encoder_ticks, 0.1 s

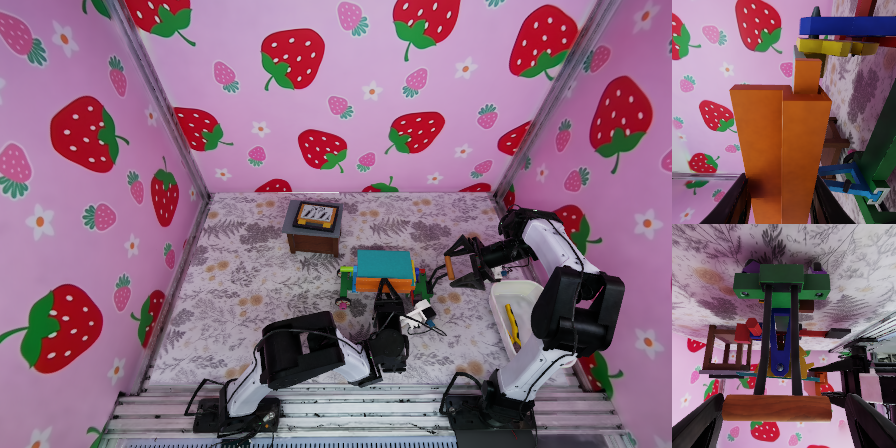R joints -13 101 81 -82 -48 75, 309 -248 170, 6 75 -66, -100 7 -2, 90. L joints -76 121 53 79 -76 100, 261 -61 160, 100 1 2, 2 1 -100, 41. Camera -122 61 885, 64 0 -77, -1 -100 -1
1901,3194,2972,1116,1504,2896,90,1183,3428,2652,2942,1182,3186,41

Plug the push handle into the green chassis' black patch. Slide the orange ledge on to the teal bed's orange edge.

1901,3193,2964,1119,1507,2900,91,1182,3430,2654,2943,1185,3181,38
